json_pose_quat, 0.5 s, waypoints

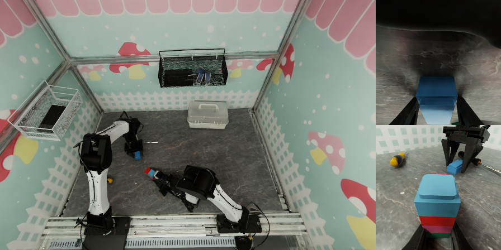R 220 102 18, 52 82 -24, 84 -54 0, 31. L 370 233 18, -22 -6 -97, 26 -96 0, 47. Camera -100 -79 898, 62 0 -79, -1 -100 -1
{"right": {"position": [0.220, 0.102, 0.018], "rotation": [0.295, -0.691, -0.379, -0.540], "gripper": 0.031}, "left": {"position": [0.370, 0.233, 0.018], "rotation": [0.016, 0.985, 0.132, -0.113], "gripper": 0.047}}

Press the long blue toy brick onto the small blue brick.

{"right": {"position": [0.220, 0.102, 0.019], "rotation": [0.295, -0.692, -0.378, -0.540], "gripper": 0.000}, "left": {"position": [0.369, 0.232, 0.019], "rotation": [0.018, 0.984, 0.132, -0.115], "gripper": 0.000}}
